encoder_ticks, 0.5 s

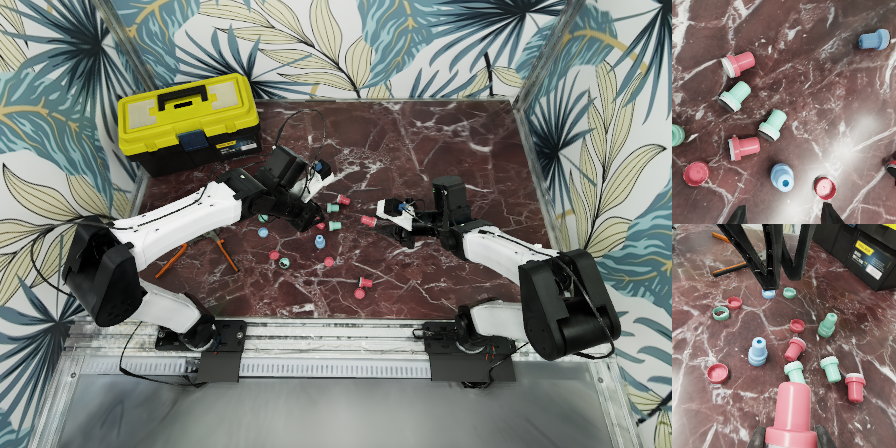R joints 16 71 24 7 -53 -46, 237 -96 120, 22 89 -39, 97 -15 18, 24. L joints -42 82 59 -36 8 0, 251 46 137, 26 -45 -85, -72 -68 14, 37. Camera -159 -24 879, 46 2 -89, 1 -100 -2
2232,2861,2325,2131,1443,1526,24,1575,2978,2722,1640,2144,2045,37

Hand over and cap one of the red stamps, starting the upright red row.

2369,2959,2258,2676,1595,1818,0,1719,2909,2719,1682,2469,1978,44
